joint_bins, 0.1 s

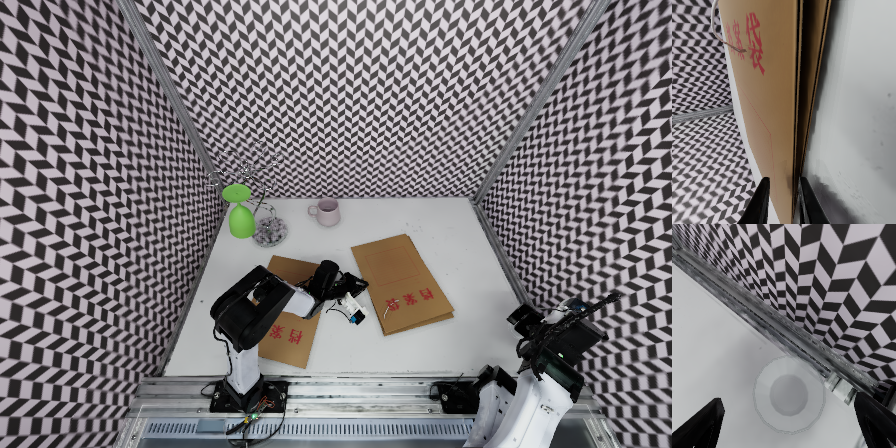R joints -50 27 22 -31 -2 -1, 155 -476 129, 54 -59 -60, -74 -68 0, 93. L joints -37 110 39 40 28 107, 304 -19 29, 32 -83 -46, -17 43 -89, 21. Camera -42 66 798, 63 1 -78, 0 -100 -1

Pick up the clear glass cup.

128 128 128 128 128 128 255 128 128 128 128 128 128 59
